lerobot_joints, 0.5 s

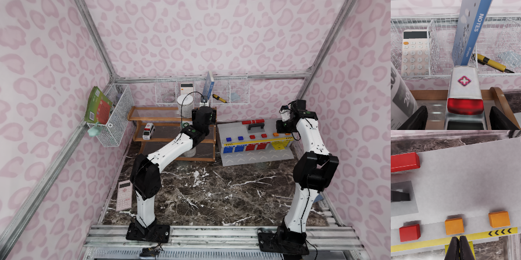R joints -10 121 120 -59 -5 -9, 520 -374 189, 50 2 -87, 2 -100 0, 0. L joints -36 109 99 -3 -35 -7, 520 58 329, 98 1 -21, 0 -100 -2, 66. Camera -133 25 898, 66 9 -74, 8 -100 -5
{"right_j1.pos": -9.6, "right_j2.pos": 121.0, "right_j3.pos": 120.3, "right_j4.pos": -59.4, "right_j5.pos": -5.4, "right_j6.pos": -9.4, "right_grip.pos": 0, "left_j1.pos": -35.6, "left_j2.pos": 109.5, "left_j3.pos": 99.2, "left_j4.pos": -3.5, "left_j5.pos": -35.2, "left_j6.pos": -6.8, "left_grip.pos": 74}

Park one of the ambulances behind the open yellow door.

{"right_j1.pos": -9.6, "right_j2.pos": 120.1, "right_j3.pos": 120.0, "right_j4.pos": -58.7, "right_j5.pos": -5.3, "right_j6.pos": -9.4, "right_grip.pos": 0, "left_j1.pos": -35.8, "left_j2.pos": 109.5, "left_j3.pos": 98.1, "left_j4.pos": -2.2, "left_j5.pos": -34.1, "left_j6.pos": -7.1, "left_grip.pos": 60}
